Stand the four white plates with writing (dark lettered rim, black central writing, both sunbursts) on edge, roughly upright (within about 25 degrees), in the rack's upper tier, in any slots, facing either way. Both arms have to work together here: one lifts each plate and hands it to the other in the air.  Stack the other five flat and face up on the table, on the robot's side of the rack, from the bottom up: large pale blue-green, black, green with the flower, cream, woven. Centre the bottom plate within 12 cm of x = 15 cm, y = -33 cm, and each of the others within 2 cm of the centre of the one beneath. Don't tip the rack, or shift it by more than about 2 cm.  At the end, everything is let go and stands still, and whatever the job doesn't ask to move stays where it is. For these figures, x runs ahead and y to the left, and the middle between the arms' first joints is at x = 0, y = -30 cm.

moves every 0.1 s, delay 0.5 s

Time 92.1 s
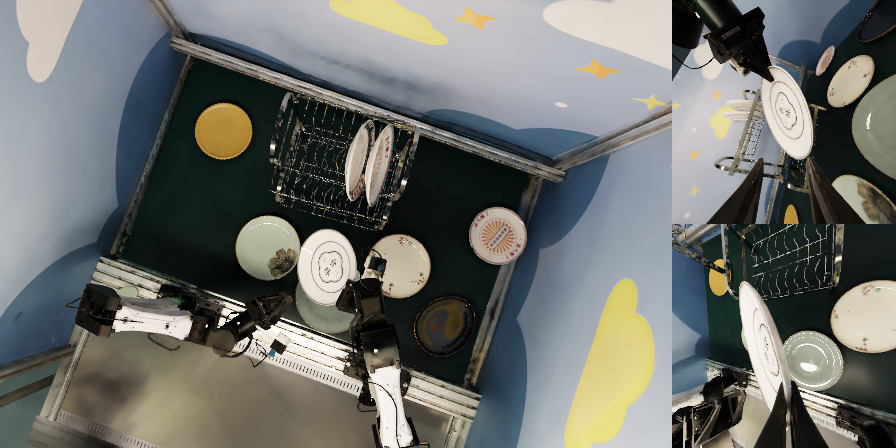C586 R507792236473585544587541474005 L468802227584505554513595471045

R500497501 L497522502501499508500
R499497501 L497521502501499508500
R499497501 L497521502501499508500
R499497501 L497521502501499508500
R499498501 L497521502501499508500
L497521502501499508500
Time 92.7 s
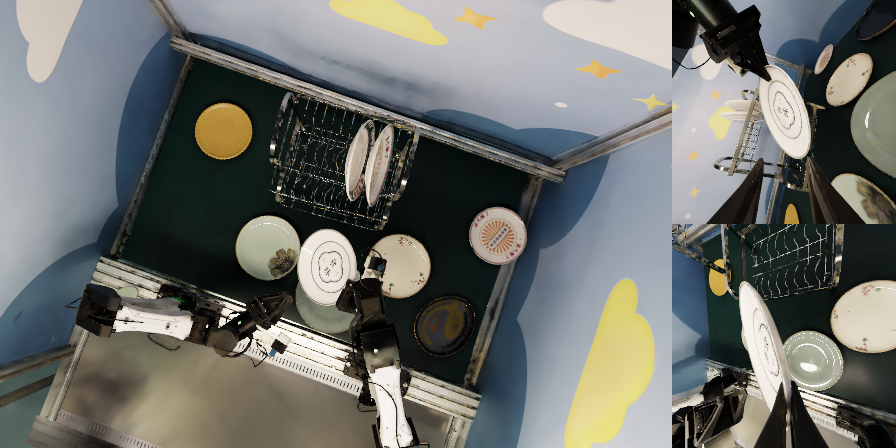C586 R507792236473585544587541474005 L468802227584505554513595471045

L497520502501499507500
L498516501500500505500
L498509501
L499503501
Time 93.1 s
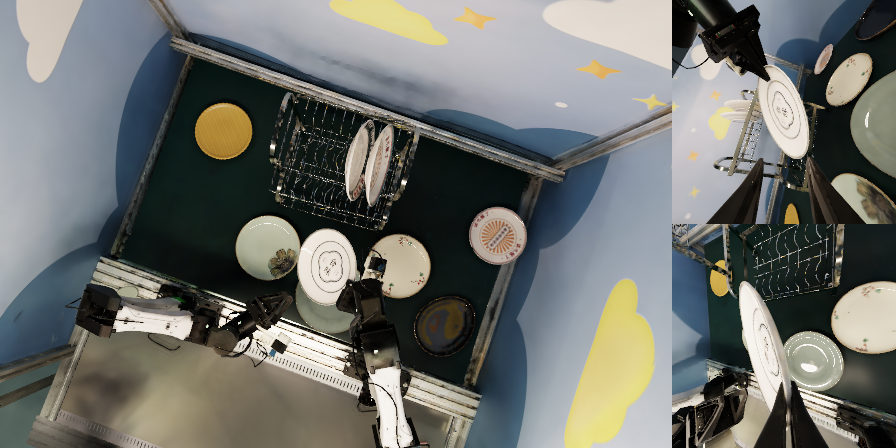C586 R507792236473585545587542474005 L468803227584506554512595471045

L499502501
hold
hold
hold
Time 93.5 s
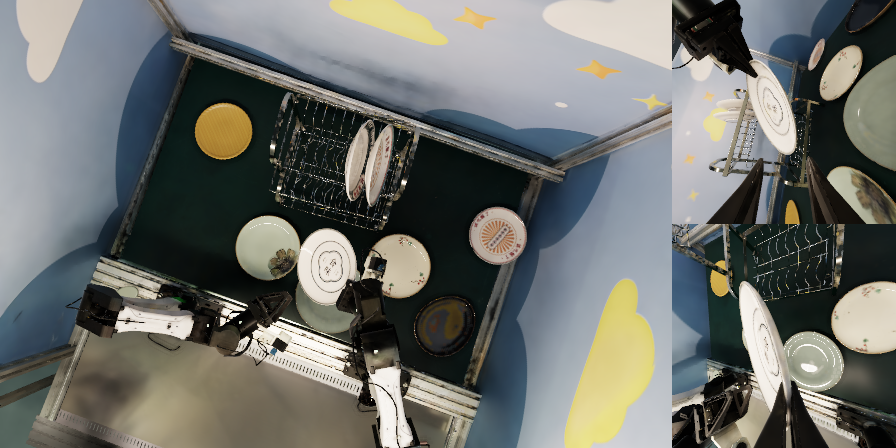C586 R507792236473585545587542474005 L467807227583510555507596472045

hold
hold
hold
hold
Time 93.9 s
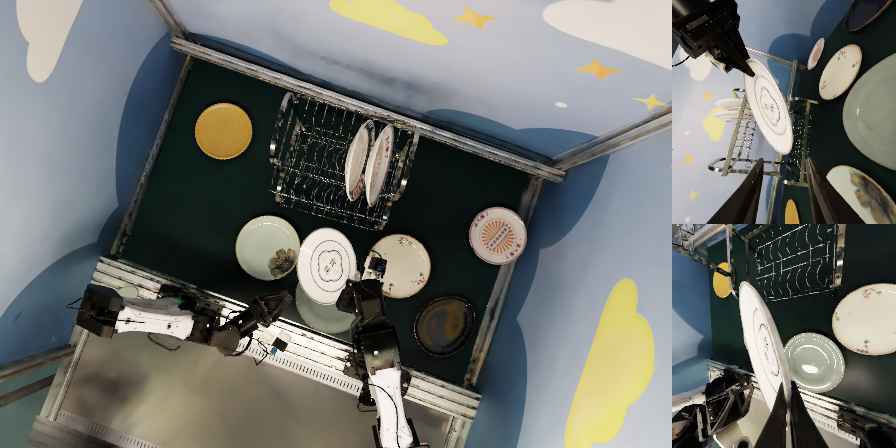C586 R507791237472584546587542475005 L467807227583510555507596472045

hold
hold
hold
hold
hold
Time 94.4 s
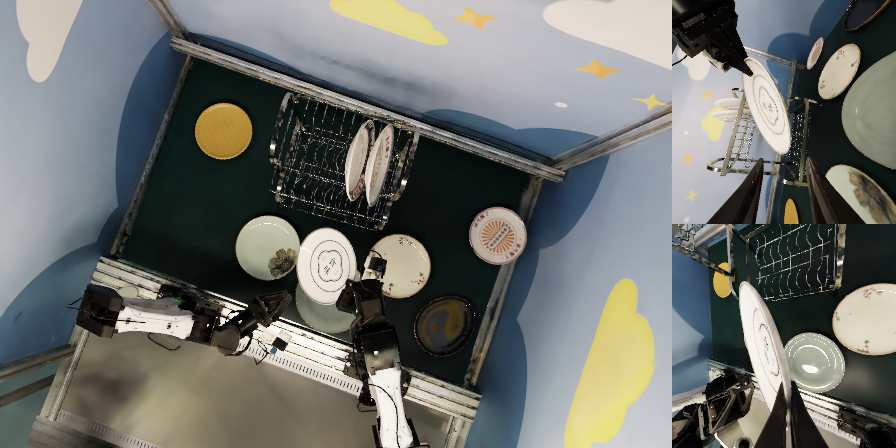C586 R507791237472584546587543475005 L467808227583511555506596472045

L503508502498501499500
L507517504496503497500
L513523507495505496500
L520522507494506494500
L526507507495506492500
L530494506496506490500
